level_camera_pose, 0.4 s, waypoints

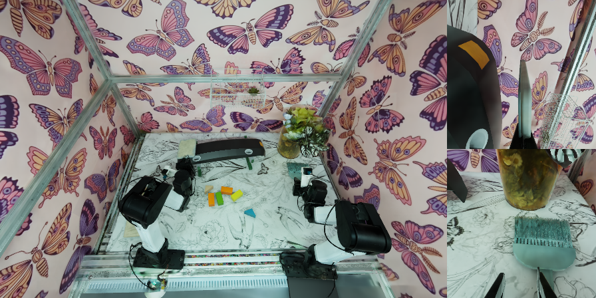R 387 817 471, 3 41 91, 100 -5 -1, 33. L -178 730 545, -11 0 99, -17 -99 -2, 3. Camera 898, 1 77 63, 100 -1 0
R597704368503541591600495499033 L455682386489500599483401498003

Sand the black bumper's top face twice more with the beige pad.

R573707387494537593598484513032 L469684390486502599488401501000
